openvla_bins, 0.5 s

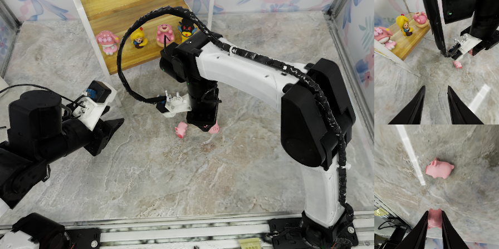R 49 -1 701, 13 55 82, 17 -83 53, 22. L -169 -18 602, 48 -36 80, 76 63 -17, 45. Camera 701, 0 -45 -89

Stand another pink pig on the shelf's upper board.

124 128 125 118 147 172 51 175 133 139 134 135 173 126
